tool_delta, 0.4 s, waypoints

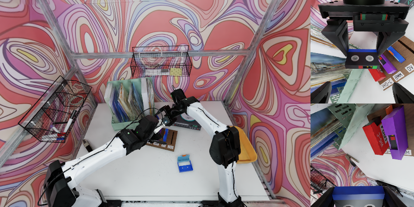R 4 643 496, -74 67 6, 50 61 -62, 65. L -32 603 425, 23 59 78, 51 61 -61, 89. Camera 843, -2 71 70, 100 3 0

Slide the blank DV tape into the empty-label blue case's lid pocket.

R500500500500500500459 L505499550501500500501
